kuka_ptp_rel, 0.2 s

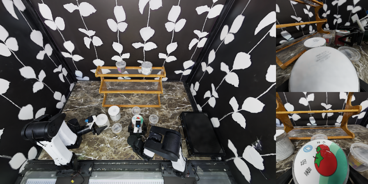R joints 68 114 25 68 63 22, 269 -61 65, 99 2 -16, 1 -100 -5, 81. L joints 6 108 7 81 63 22, 271 181 71, 52 -84 -15, -85 -52 -6, 82. Camera -54 -59 797, 64 -1 -77, 0 -100 1

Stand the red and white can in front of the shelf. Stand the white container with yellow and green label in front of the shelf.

R: PTP_REL {A1 0.09, A2 0.34, A3 0.02, A4 0.52, A5 0.16, A6 -0.19}
R: GRIP(65.9)
L: PTP_REL {A1 -0.02, A2 0.07, A3 0.09, A4 -0.25, A5 0.06, A6 -0.07}
L: GRIP(67.9)
